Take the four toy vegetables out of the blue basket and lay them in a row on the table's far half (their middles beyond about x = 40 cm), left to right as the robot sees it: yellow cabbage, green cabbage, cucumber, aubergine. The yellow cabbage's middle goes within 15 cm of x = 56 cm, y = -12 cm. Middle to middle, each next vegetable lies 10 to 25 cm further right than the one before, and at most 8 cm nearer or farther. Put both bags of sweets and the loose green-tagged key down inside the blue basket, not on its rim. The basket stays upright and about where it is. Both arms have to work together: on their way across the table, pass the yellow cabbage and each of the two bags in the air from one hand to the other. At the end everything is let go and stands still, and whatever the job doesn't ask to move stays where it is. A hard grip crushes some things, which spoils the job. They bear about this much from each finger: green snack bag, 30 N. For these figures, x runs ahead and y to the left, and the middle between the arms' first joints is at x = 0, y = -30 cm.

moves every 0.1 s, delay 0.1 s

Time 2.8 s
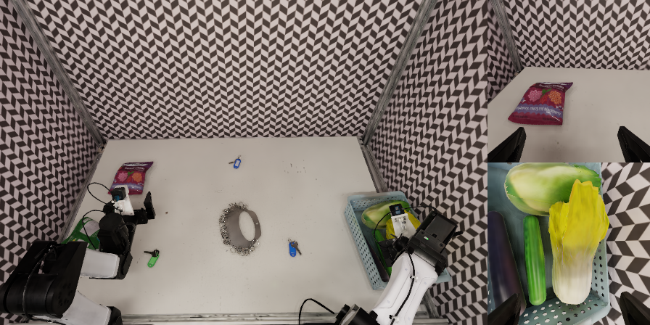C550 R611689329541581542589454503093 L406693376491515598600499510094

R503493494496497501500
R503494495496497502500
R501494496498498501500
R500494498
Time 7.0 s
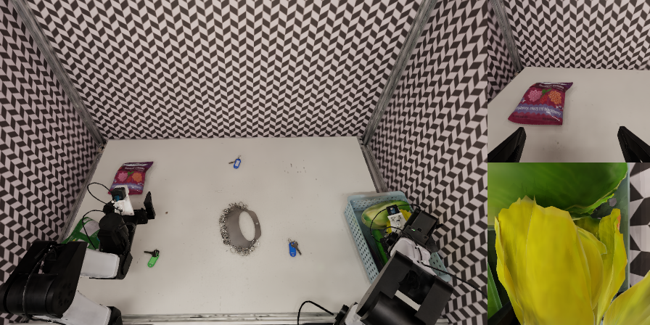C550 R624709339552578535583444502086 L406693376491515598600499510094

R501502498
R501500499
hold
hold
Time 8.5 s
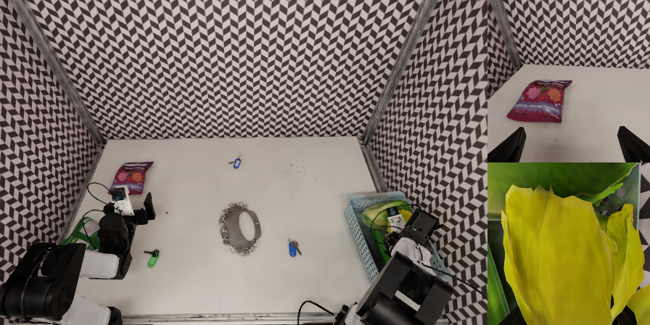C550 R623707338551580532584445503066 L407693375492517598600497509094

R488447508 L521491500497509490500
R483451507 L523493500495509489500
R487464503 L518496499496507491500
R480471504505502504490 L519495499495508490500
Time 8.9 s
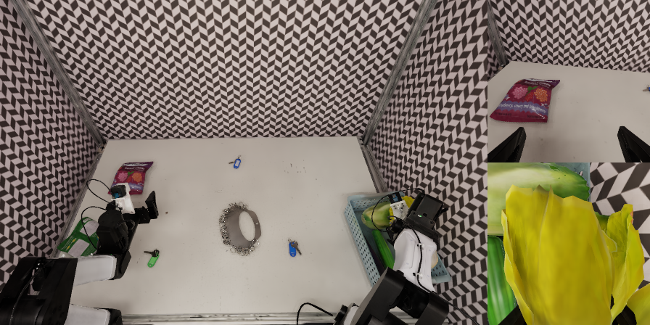C550 R620693341552578534582444504066 L412690375500520598599488502094

R472475506510501507490 L521494498494509489500
R469474510512500508490 L521491499495509489500
R465474516515500510490 L522489498495509488500
R462478520517500511490 L522492498494508488500
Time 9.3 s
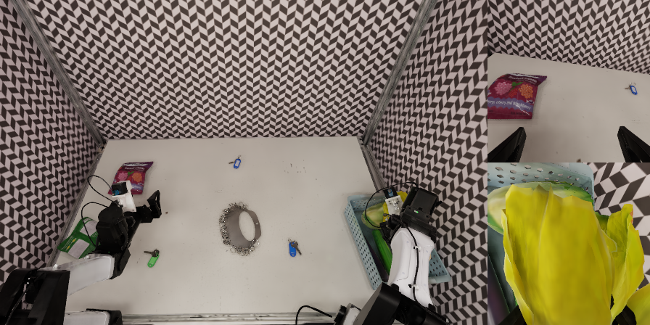C550 R613688342548580537585448502066 L416689374509524597598479496094

R456483522517500513490 L523493497493509488500
R468486516514500511490 L518494498495507491500
R468488515513501512490 L517493498495506491500
R465490515513501513490 L518492498494507490500
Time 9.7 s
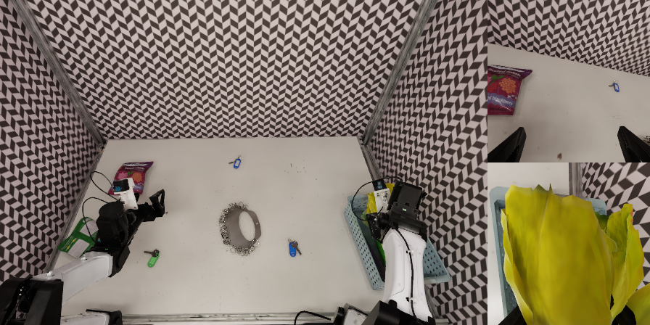C550 R601685347539580547590457499066 L421688374517528594595468492094

R457489519514500515490 L521489498494508489500
R465489515513500512490 L517488499496506491500
R466491514512501514490 L518489498496506491500
R463492515511501515490 L519490497494506491500
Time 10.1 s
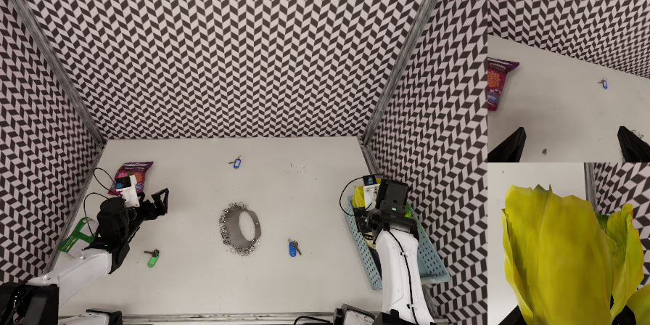C550 R591684352529579554594467497066 L426686373525532592591460489094

R456492518512499517490 L520488497494507490500
R465492515510500514490 L516487498496506491500
R466491515510501515490 L516488497495506491500
R463490517510500516490 L518489496494506491500
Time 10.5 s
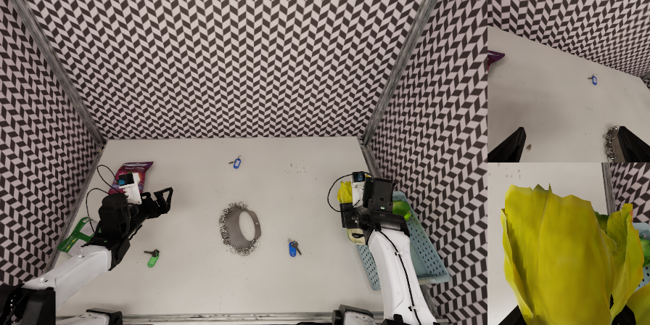C550 R580684355519579558598479497066 L430685373532535588587452488094

R455489521511499518490 L521486496493507490500
R466489518510499515490 L517486497496506492500
R466489519509500516490 L516487497495506491500
R464489521508500517490 L517488496494506491500
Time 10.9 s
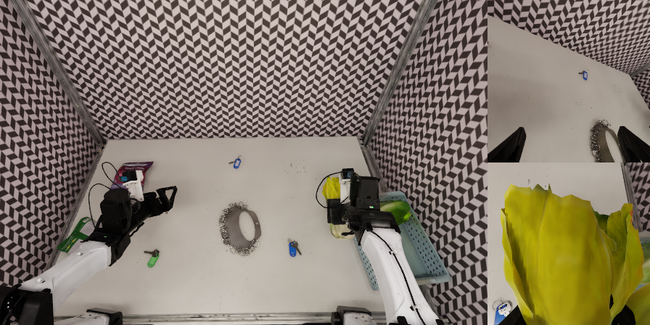C550 R568683358507578562600492498066 L434683372539538584582444487094

R456488523508499519490 L520487496493506490500
R464486521508499516490 L517487497495505492500
R464482522508499517490 L517489496494505491500
R462479524508499518490 L518491496492506491500
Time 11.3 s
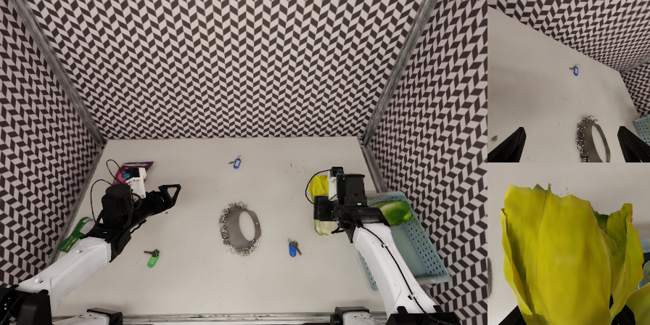C550 R558686361496578562600505500066 L438681372545539580577437488094

R453477527508498520490 L520489496491506490500
R463478523508498517490 L517490497493505492500
R463477523507499518490 L517493496492505492500
R461477524506498519490 L518496496491506492500
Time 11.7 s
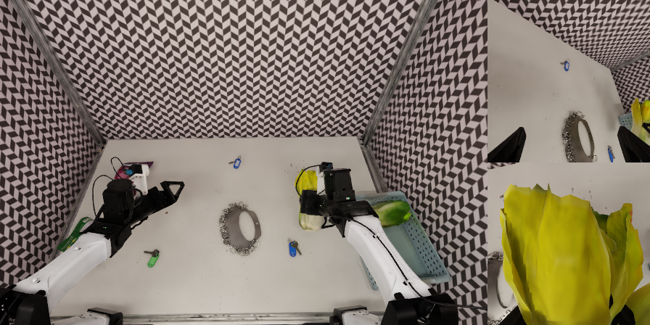C550 R547685366485577562598519501066 L443678371551540576571430489094

R452477527505497521490 L520494496490506491500
R461478522506497517490 L516493497492505493500
R461477521505497517490 L516492497492505493500
R459476522504497518490 L517493496491505492500
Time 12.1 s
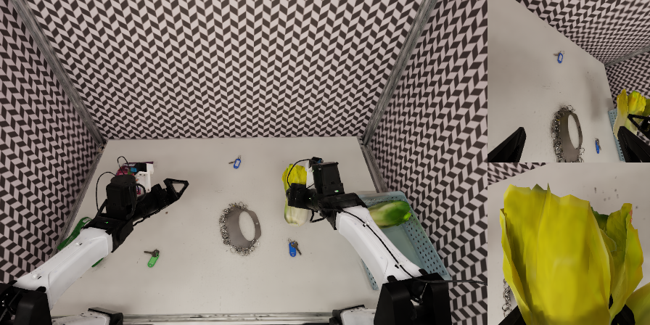C550 R537685370473575561595532502066 L447677370557542570565425492094

R451476525503496521490 L520492496489506491500
R461478520503497517490 L516494496491505493500
R461478519502497518490 L517493496491505493500
R458476520501496519490 L518493495490505493500
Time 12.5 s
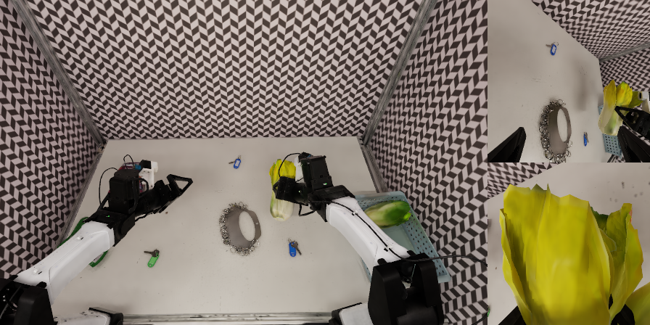C550 R526684374462572558590544503066 L451675370562544565560420497094

R450475524500495521490 L521492495489506492500
R446476523498494521490 L521491495488506491500
R446477522497494521490 L521492495487506491500
R447477521496494521490 L521493494486506491500
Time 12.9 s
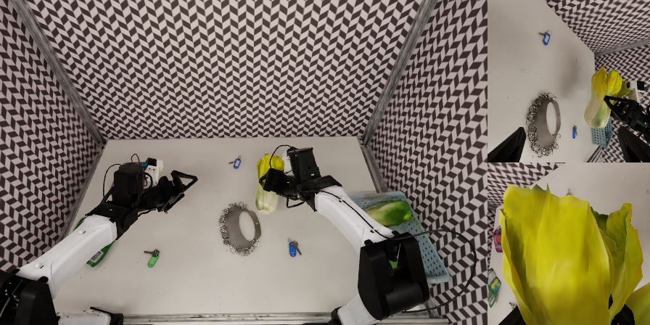C550 R514683380451570552582557502066 L456673370568545558554416502094

R447477520495493521490 L521492493486506491500
R449477518495493520490 L520492493486506492500
R453478516495493518490 L519493493487505492500
R461479511496494516490 L516494494489505494500
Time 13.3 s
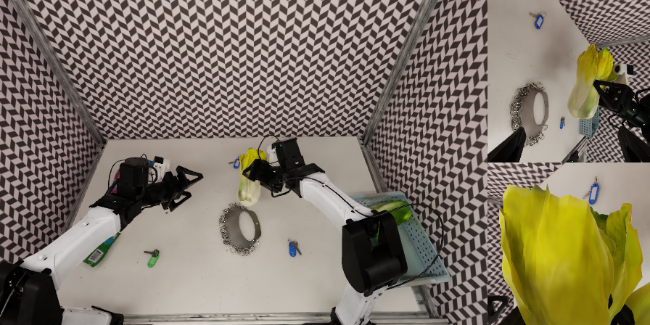C550 R500682386439565544573568500066 L461671369574546550547412510094

R467480509497495514490 L513496494491504495500
R471481507497495512490 L511496495492504496500
R473482507498495511490 L511496495493504496500
R475483506498495510490 L510495496494503496500
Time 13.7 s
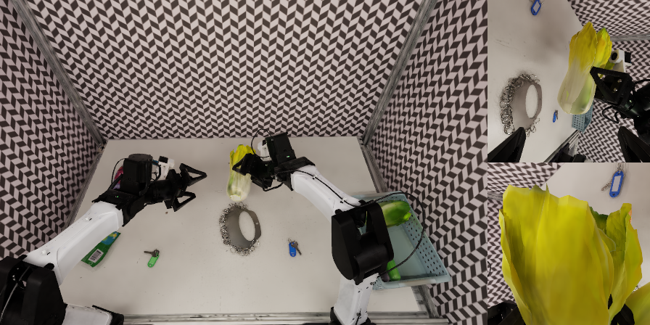C550 R492681389432562539566575498066 L464670368577546545544412516094

R479485503498496508490 L509496496495503497500
R481486503498496507490 L508496496496503497500
R482486502499496507490 L508495497496503498500
R482486502499496507490 L508495497496503498500
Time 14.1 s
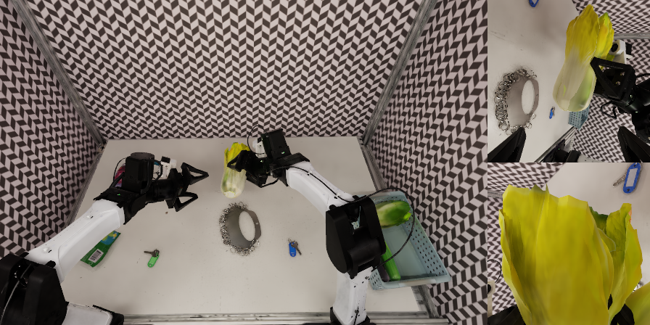C550 R488680390428560535563578496066 L465670368578546542542411520094

R483487502499496507490 L508495497496503498500
R485487502500496506490 L507496497497503498500
R488487501500496506490 L506498497498502498500
R490487500501497505490 L505498497499502499500
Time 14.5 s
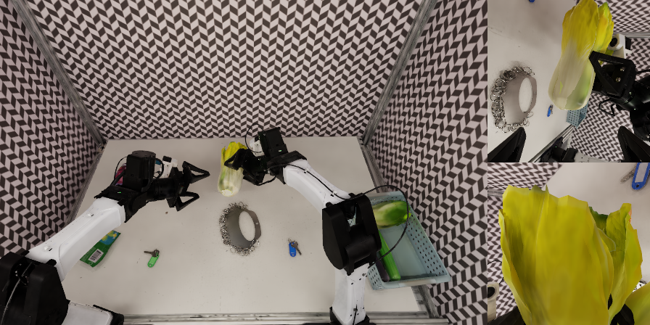C550 R486680391427559534561579495066 L466669368579546540541411521094

R491487499501497505490 L505498498
R491487500502497504490 L504498498
R491487500502497504490 L504498499
R492489500502497504490 L502498499
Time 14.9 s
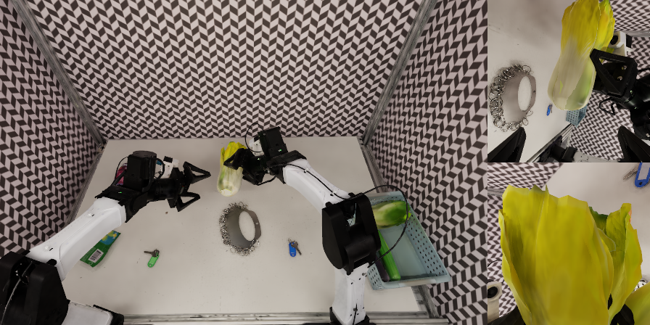C550 R485679391426558533560580495066 L467669367580546539541411521094

R494493500501498503490 L501498500
R497497500
R499498502
R499498502
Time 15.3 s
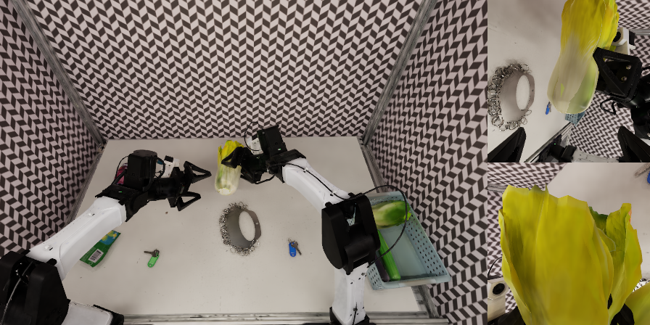C550 R484677390423556531558581496066 L467668367580546539540411521094

R500498502
R500499502
hold
hold
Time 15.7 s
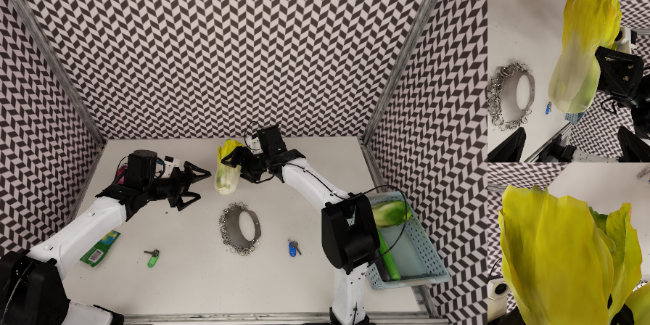C550 R483677391423556532558582497066 L467668367580546538541411521094

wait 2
L511506506499500500500
L522511511
L521511511
L520509513
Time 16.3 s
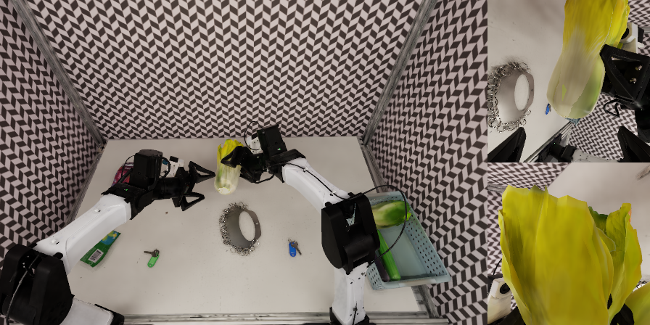C550 R483677391423555532558582497066 L472671368581547535541412523094

L515504515503497500500
L516502516504497499500
L511501512503497499500
L509501511503497500500
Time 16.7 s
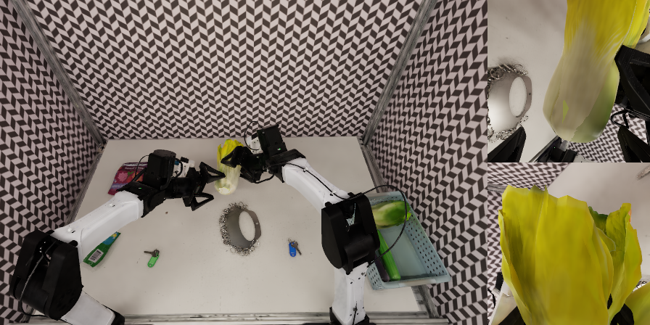C550 R483677391423555532558582497066 L477675371581548535542412523094

L508500511503497500500
L509500511503497500500
L508502509502498500500
L507502509502498500500
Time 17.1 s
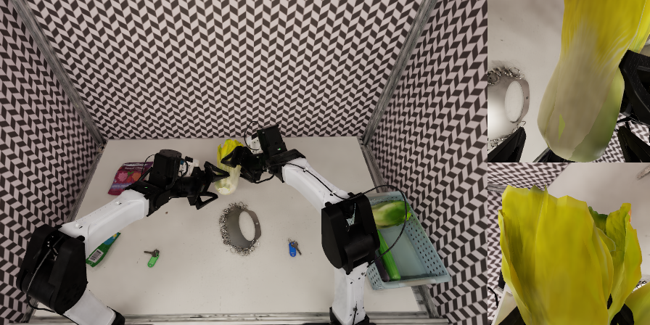C550 R483677391423555532558582497066 L480676372581548535542412523094

L507501509502498499500
L508501509503498499500
L506500507502498499500
L503498506502497500500
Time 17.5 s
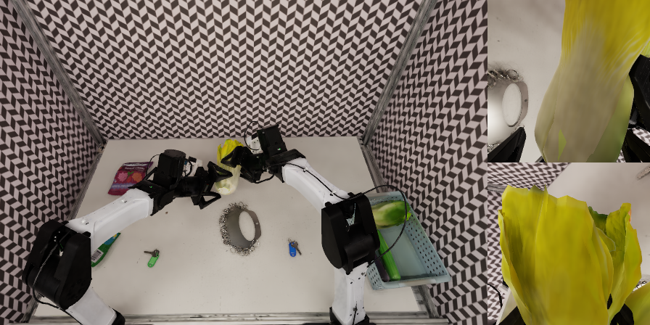C550 R483677391423555532558582497066 L482677373581548535542412523094

L501497506503497500500
L500496505503498500500
L500497504503498500500
L500497504
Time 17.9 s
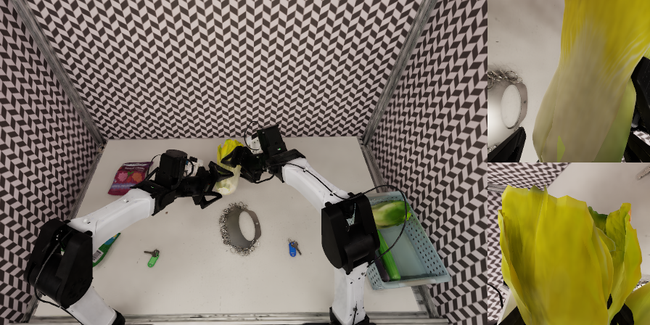C550 R483677391423555532558582497066 L483678374580547536542412523094

L500497504
L500498502
hold
hold
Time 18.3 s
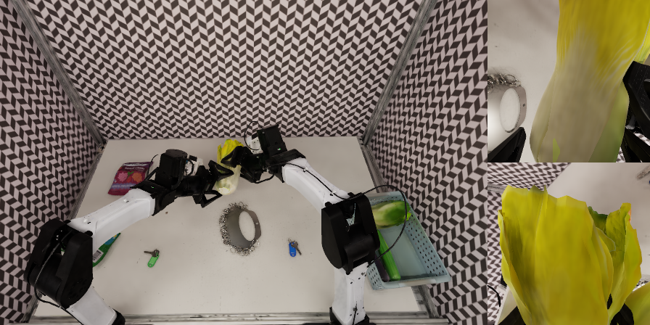C550 R483677391423556532558582497066 L483677375580547538541412522094

hold
hold
L500500499499500500460
L500500499499500500460
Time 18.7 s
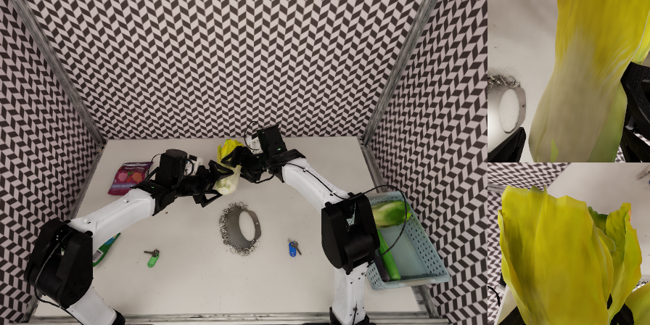C550 R483677391423556532558582497066 L483677375580547538541412522085

L500500499499500500471
L500501499499500500483
L500500499499500500484
L500501499499500500484
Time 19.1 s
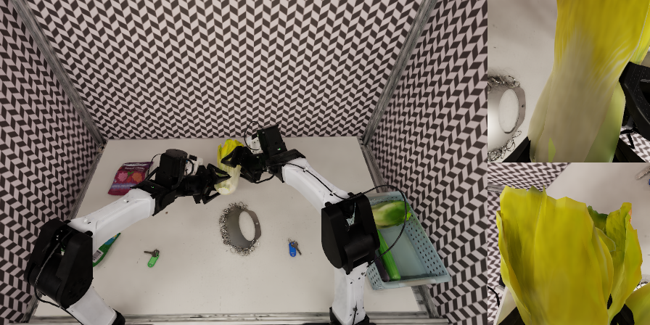C550 R483677391423556532558582497066 L483677375580546538541411522064

R500499499500500500528
R500499499500500500528
R500499499500500500519
hold
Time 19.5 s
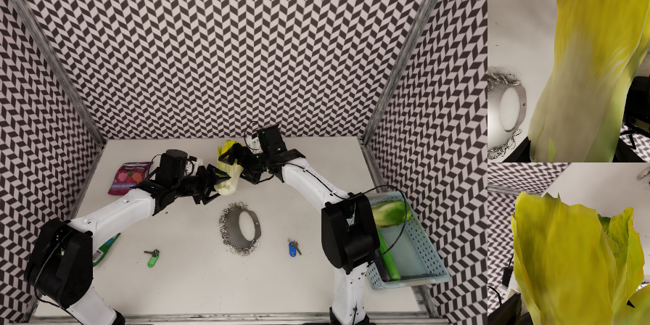C550 R483677391423555532558582497092 L483677375580547538541412524064

L500498501
L500497501
L500497501
L500498501
L500497501
L500498501
L500498501
L500498501
L500498501
L500498501
hold
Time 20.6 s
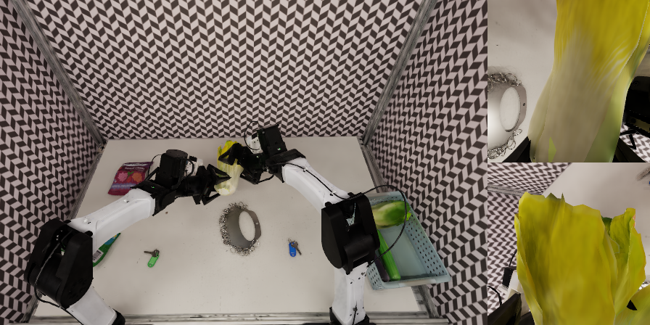C550 R483677391423555532558582497092 L483677375580547538541412524064

hold
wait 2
R513494494 L493505504
R526487489 L485510507
R532483486 L482514509
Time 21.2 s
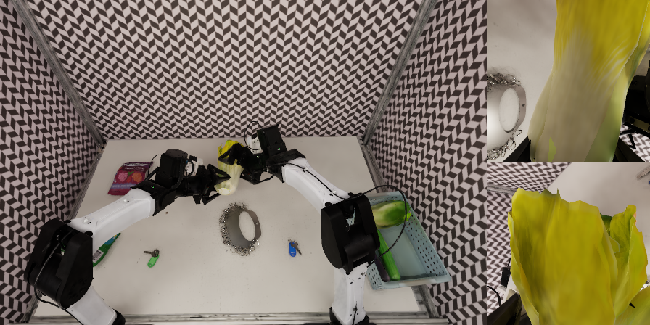C550 R484677390423556532558581497092 L483677375580546538541411522064

R540482485500503498500 L475522514499500502490
R544487484499506496500 L474530516498500505490
R537496484497505496500 L478531512498501506490
R539504485494510493500 L478530516498501508490
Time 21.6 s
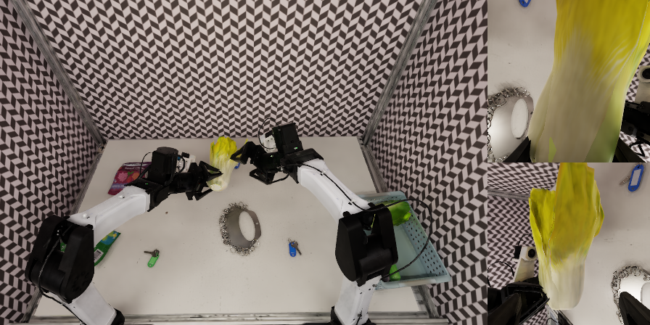C550 R495670386425556535558581495092 L475680381579546540542411520064

R543510486493514490500 L476526519499502509490
R537512488493513491500 L481520517499502507490
R540512489493515490500 L478521518499501508490
R543514490492517490500 L478523517498502508490
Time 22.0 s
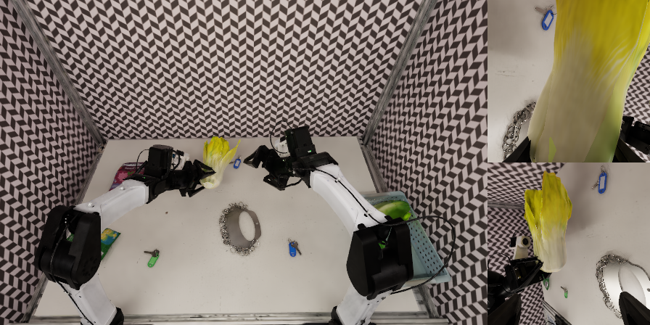C550 R505670382433563540563576486092 L468686387575551541548414519064

R540516491492516491500 L481522515498502507490
R544516490492517490500 L478524517498501508490
R546516489492518490500 L477526517497501509490
R541515489492516491500 L480523515497501508490
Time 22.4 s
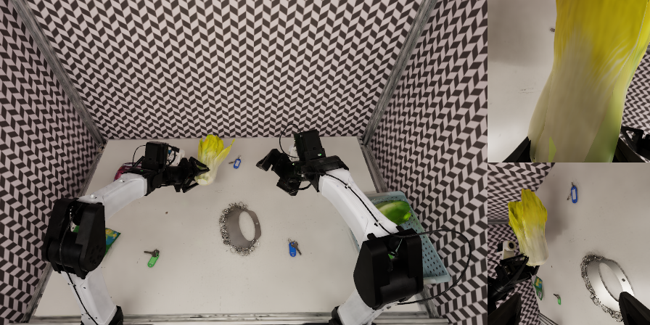C550 R515673380445570545566570473092 L463690394572555541554417517064

R543515487492517490500 L479525515497500508490
R545516487491518490500 L478527513497500509490
R541516487491516491500 L482525511496500508490
R544517486491518490500 L483526509496499507490
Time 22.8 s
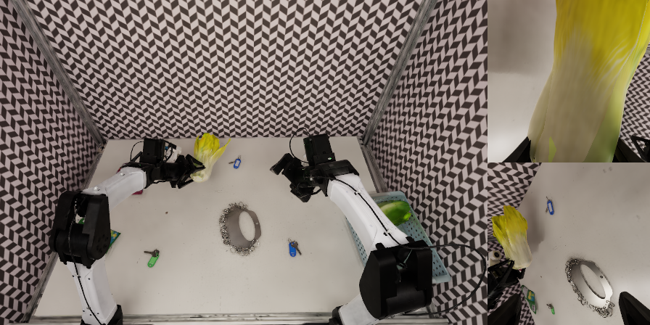C550 R526675377457577548567562459092 L457695400569559542559421515064

R546517485491518489500 L485527506496499507490
R542516485491516490500 L488525504496499506490
R545516485491517489500 L489525504496499505490
R547517484490518489500 L489525503496498503490
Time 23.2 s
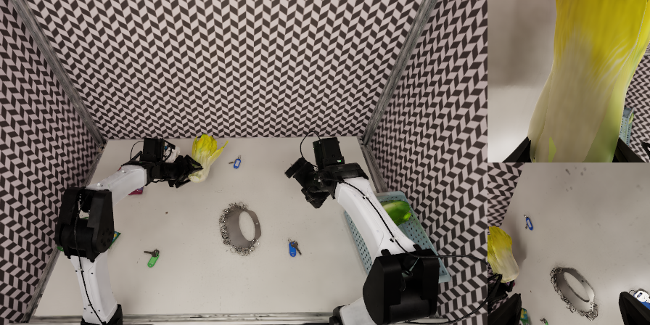C550 R537678374472583548565553446092 L455699402566562542563424514064

R543516484491516490500 L490522502496498502490
R545516483490517489500 L491523503497498502490
R547516481490517489500 L492525502497499502490
R543515482491516490500 L493525501497499501490
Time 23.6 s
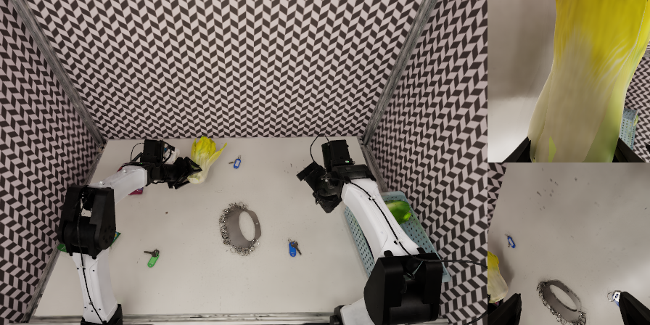C550 R549681371486588545561544434092 L453703404566563542564424515064

R546516480490516489500 L494527499496499501490
R547516479490517488500 L494527498496498501490
R543514481490515489500 L495527496496498501490
R545515479489516489500 L495525495495499501490
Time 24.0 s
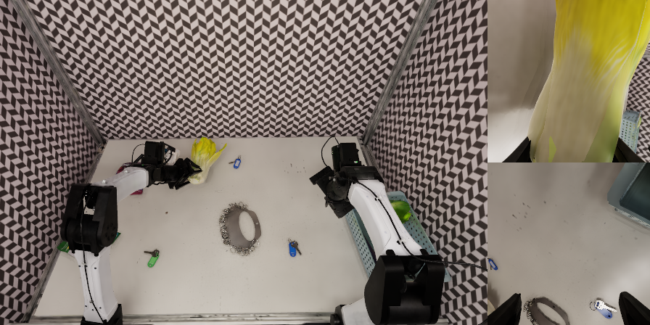C550 R561684368500591541555534423092 L453706405565563542564424513064

R547516479489516488500 L495522494495499501490
R544516480489515489500 L495519494495499501490
R545519479488516488500 L495516495495498501490
R543520479487515489500 L495517494495498501490
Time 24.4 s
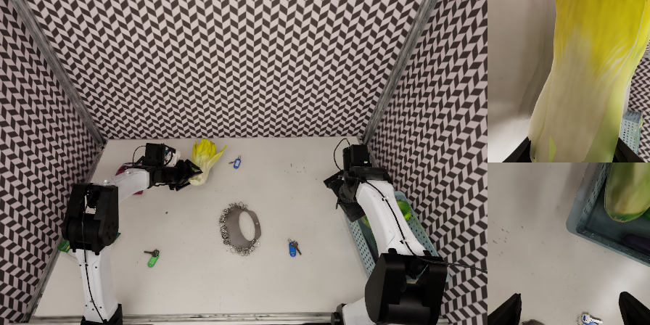C550 R572686364514593535547525415092 L453708405565563543564424513064

R541521479486514490500 L495517494494498501490
R533519481488512492500 L495516494494498501490
R528516482489510492500 L495512496495499501490
R524514484490509493500 L497507496497499501490
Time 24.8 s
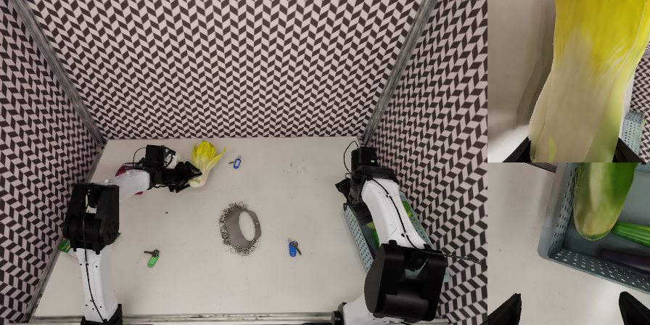C550 R582689361524593527539516409092 L452710404565564542564425515064

R523514484490508494500 L499503497
R522514485491508495500 L500501498
R519512486492507495500
R518511486492506495500 L501498500
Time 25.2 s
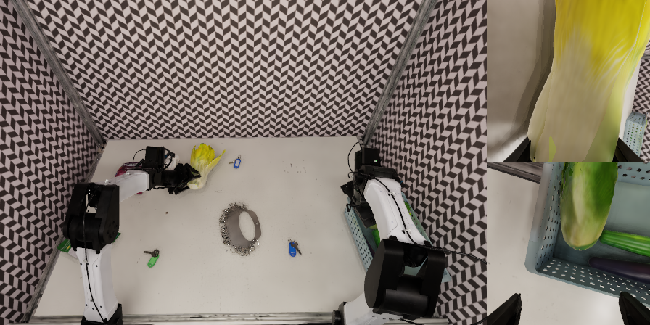C550 R587690360529593522534511407092 L451712404564565541565426518064

R516512487492506496500 L501498500
R517513486491506496500 L501498500
R515512487492506496500 L501498500
R512511488492505497500 L501498500
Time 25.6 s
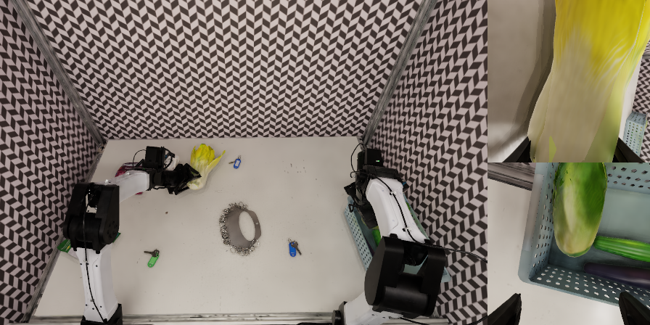C550 R590691359532593520532509406092 L451712403564565540565426518064

R510509489493504497500 L501498500
R509509490494504498500 L501498500
R509508490494504498500 L501498501
R508508490494504498500 L501498501
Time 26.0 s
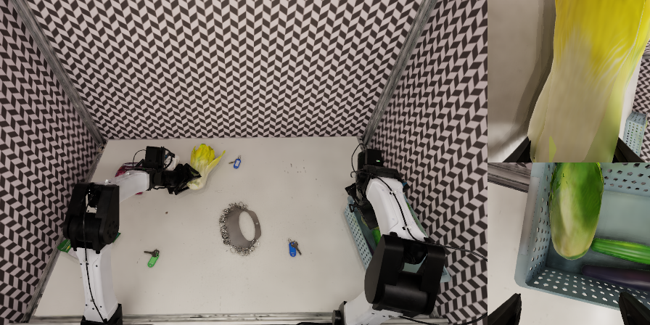C550 R591691359534592518531507405092 L451712403564565540565426518063

R506507491495503498500 L501498501
R503505494497502499500 L500498501
R502503496 L500498501
R501502497 L500498501
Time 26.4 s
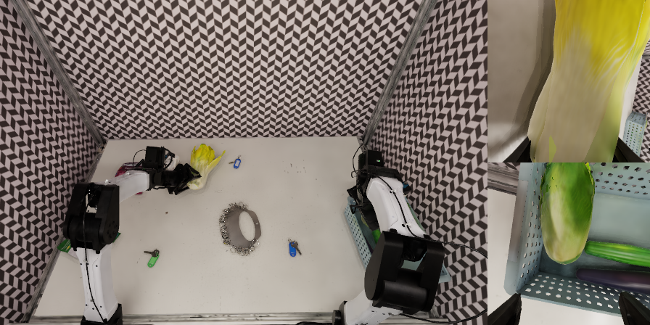C550 R593693357536592514529504404092 L451712403564565540565426518063

R500502498 L501498501
hold
hold
hold
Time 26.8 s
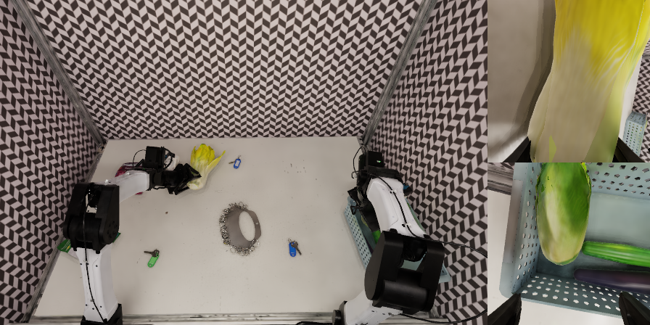C550 R593693357536592513528503404092 L451712403564565540565426518063

hold
hold
R506503500506499503500 L499498500500500500520
R513506500512498506500 L499497500500500500520
R519506501519497508500 L498497499500500500515
